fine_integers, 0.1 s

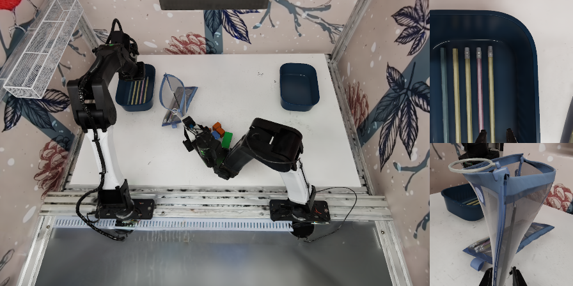R 290 92 121, 84 53 -11, 55 -83 14, 15. L 538 315 104, 41 -6 -91, 2 -100 7, 15. Camera -198 -36 882, 47 3 -88, 1 -100 -2
29036,9189,12118,-20204,-7529,-18822,1509,53821,31497,10425,30047,546,6421,1539

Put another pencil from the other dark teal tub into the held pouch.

29033,9184,12109,-20207,-7532,-18821,0,54509,31494,9898,29937,533,6586,1634
